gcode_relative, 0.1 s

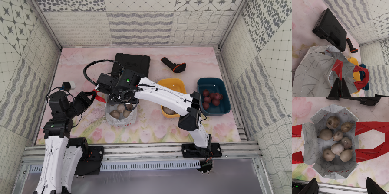R 194 83 235, 39 10 -92, 7 -99 -8, 73. L 229 230 217, 79 -48 -37, 4 -57 82, 4. Camera -188 4 925, 49 -3 -87, -3 -100 1

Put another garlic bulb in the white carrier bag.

T1 G91 G1 X10.0 Y-26.5 Z-3.6 A-0.9 B0.9 C7.0 S73.5
T2 G91 G1 X0.0 Y0.0 Z0.0 A0.0 B0.0 C0.0 S0.2
